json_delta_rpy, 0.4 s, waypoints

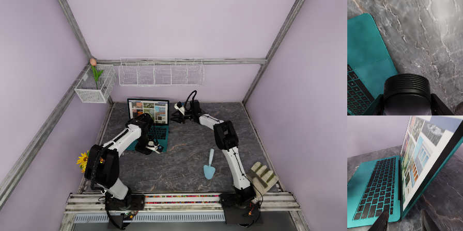R 520 51 93, 9 96 -27, 97 -14 -19, 45. L 271 212 96, 1 -1 -100, -92 38 -1, 58. Camera -122 51 900, 63 -1 -78, -1 -100 0

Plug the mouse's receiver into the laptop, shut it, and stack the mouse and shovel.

{"right": {"position": {"x": 34.6, "y": -1.1, "z": 32.8}, "rotation": {"roll": 13.5, "pitch": 15.7, "yaw": 2.1}, "grip": 0.55}, "left": {"position": {"x": -52.0, "y": 7.9, "z": 1.4}, "rotation": {"roll": 1.1, "pitch": 1.5, "yaw": -4.6}, "grip": 0.20}}
